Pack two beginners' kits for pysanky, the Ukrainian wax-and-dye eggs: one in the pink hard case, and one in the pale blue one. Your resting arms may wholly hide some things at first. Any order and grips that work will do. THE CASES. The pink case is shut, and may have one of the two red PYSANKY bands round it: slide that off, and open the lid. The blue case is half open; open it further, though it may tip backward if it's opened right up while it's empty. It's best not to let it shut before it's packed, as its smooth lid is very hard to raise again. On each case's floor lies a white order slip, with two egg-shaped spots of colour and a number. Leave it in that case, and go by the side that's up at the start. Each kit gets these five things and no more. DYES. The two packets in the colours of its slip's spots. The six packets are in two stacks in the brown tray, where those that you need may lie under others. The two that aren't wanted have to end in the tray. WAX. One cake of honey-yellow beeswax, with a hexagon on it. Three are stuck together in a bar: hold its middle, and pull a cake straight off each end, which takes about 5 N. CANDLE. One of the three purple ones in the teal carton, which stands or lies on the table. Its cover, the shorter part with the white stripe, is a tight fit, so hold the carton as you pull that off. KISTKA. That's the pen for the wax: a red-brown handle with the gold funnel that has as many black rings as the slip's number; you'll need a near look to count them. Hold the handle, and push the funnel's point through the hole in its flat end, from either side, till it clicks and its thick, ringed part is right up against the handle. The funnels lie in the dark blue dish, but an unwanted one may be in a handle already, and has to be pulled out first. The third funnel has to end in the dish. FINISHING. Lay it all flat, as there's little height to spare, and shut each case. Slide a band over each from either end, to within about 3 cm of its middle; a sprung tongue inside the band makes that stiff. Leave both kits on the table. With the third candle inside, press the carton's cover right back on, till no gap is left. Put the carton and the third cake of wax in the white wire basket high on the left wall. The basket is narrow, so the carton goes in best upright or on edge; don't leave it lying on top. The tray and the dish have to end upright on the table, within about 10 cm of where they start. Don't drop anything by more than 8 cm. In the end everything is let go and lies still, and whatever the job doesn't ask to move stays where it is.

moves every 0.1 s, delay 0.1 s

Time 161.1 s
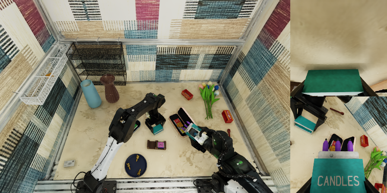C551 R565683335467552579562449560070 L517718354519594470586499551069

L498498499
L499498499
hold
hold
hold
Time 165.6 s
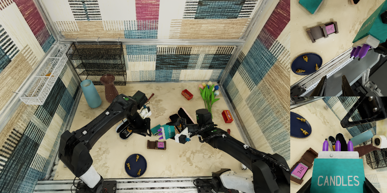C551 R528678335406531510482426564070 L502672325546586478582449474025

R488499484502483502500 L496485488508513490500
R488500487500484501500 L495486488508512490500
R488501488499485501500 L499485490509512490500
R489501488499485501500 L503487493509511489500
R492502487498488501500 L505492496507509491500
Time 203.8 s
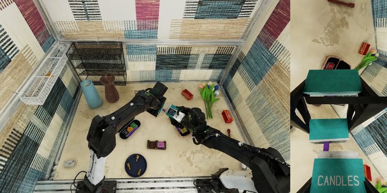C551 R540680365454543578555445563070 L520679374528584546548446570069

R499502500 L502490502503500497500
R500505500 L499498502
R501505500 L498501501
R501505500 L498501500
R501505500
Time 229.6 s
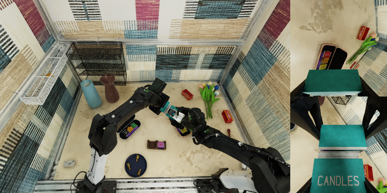C551 R540682365454545577554446564070 L526677373545583534553445564069

R499494502 L498500499500497501500
R499494502 L493498500500494501500
R499494502 L489497501501492502500
R498494502 L489497501501492502500
R498494502 L487493502502492502500
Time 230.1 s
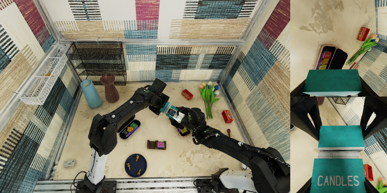C551 R540681365454544577554445564070 L526679373545583534552445565069

R499497501 L484490504504491502500
L480490506505490504500
L478490507505489505500
L477490508505489505500
R502502501 L478491509505490506500
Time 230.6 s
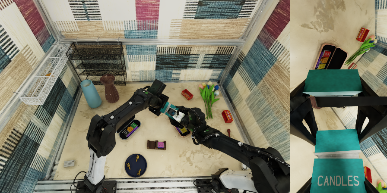C551 R539680365453542578555445563070 L526678372545582535548444568069

R503503500 L478492508505490506500
R503503500 L478492509505491506500
R503504500 L478492508505491506500
R503504500 L478492508505492506500
R503504500 L478493508505492507500
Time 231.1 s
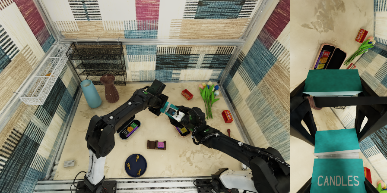C551 R539679366452541578555445563070 L525677372545581537546444568069

R503505500 L479493508505492507500
R503504500 L479494508505492507500
R503504500 L479493508505492507500
R503505499 L480494508504493506500
R503506499 L483494508504494505500
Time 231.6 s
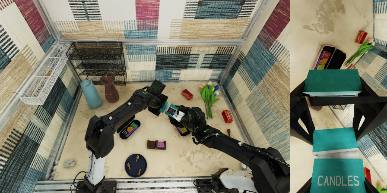C551 R539678366452541578555445563070 L524677372543582538546444569069

R503508498 L487495508504495504500
R503509498498500498500 L492495507504496502500
R502509498498500498500 L495495506503498501500
R502509497498500498500 L498496504
R501509497 L500497503
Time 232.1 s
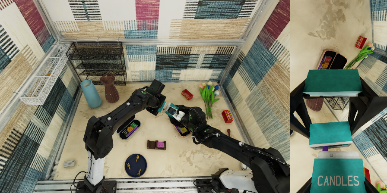C551 R539678366452540578556445562070 L521676373537583542546444569069

R502509498 L501497503
R502509498 L501497503
R502509497 L501497502
R501508497 L502498502
R500506498 L503497501
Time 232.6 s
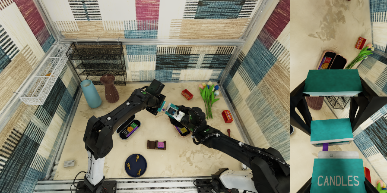C551 R539679366453541578555445563070 L520676373537583542546444569069

R500502500 L503497501
L503497501
L502498501
L502499501
hold
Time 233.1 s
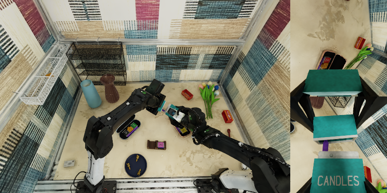C551 R539680365453542578555445563070 L520676374537582543546444569069

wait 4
L502500498
L503500496
L505500494500502500500
L507500492
L508500491500502500500
L510501490499503500500
L510502490499503500500
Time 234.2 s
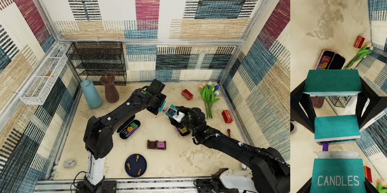C551 R539680365453542577555445563070 L521675373538582543546443568069

L511503489499503501500
L512503489499503501500
L512503489499504500500
L511503490498504500500
L510503490498503500500
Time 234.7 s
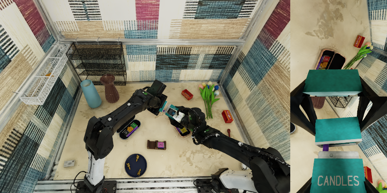C551 R539680365453542577554445564070 L522675373537582544546443567069

L511504492498503500500
L511504493498503500500
L512505495498503499500
L513507496498503500500
R501503499 L515510495497505500500
R501503499 L517512495496507499500
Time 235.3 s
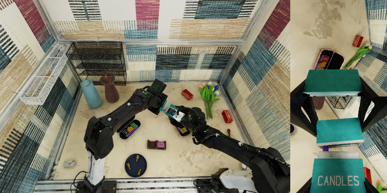C551 R539679365452541578555445563070 L523674373538581545546441567069

R500503499 L516514493493510498500
R500503499 L515515492491513497500
R500503499 L513514495491513497500
R500502499 L512513496491512496500
R499502498 L513514492493509497500
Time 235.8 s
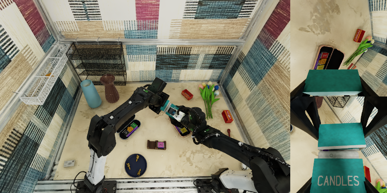C551 R540679366454542578555444562070 L526675374544581538551443564069

R499502498 L515513489494507498500
R498502498 L516514486495505499500
R499502498 L518515484495504499500
R499502498 L519515482495504499500
R499502498 L520516481495505499500
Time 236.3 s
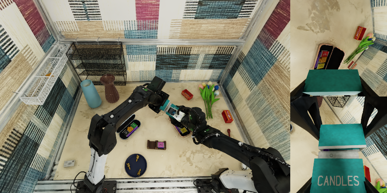C551 R540679366454542578555445562070 L526675374546581535552443564069

R499501499 L520515481495505499500
R498500499 L520514482494505498500
L517513483494505498500
L515512484494506498500
L512512486494506498500
L510511488494505498500
L508510489494505498500
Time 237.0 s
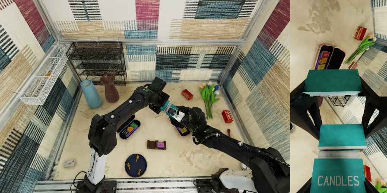C551 R540680366454543578555445563070 L526675374545582536553443563069

L508510489494505498500
L507510490494504498500
L506509492494504498500
L506509492495503498500
L507509492495503498500
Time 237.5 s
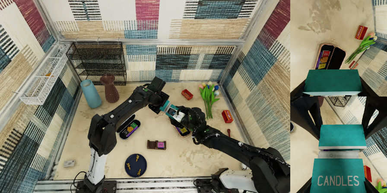C551 R540680365454543578555445563070 L526675373546582534553444563069

L507509492496503499500
L507509492496503499500
L507509492496503499500
L507509492496503499500
L507509492496503499500
L507509492496503499500
L506509492496502499500
L506508493496502499500
R500498501 L506507494496502499500
R500496502 L505505494497502499500
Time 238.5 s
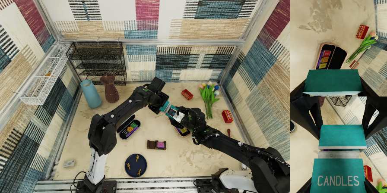C551 R540681365454544577554445564070 L526677373547582533554444563069

R500495502 L505503494497502499500
R499494502 L504501495
R499493502 L504501495
R499493502 L501500497500499500500
R499493503 L498499500501496501500
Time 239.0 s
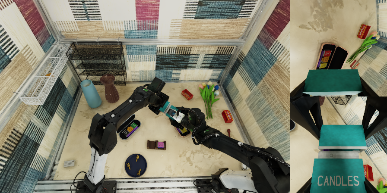C551 R540682365454544577554446564070 L526677373547582531554445564069

R499493502 L493498501503493502500
R499492503503500501500 L489495503504490503500
R499491503503500501500 L489493503505490503500
R499490503504500502500 L486487504506490504500
R499492502 L481484508508489505500
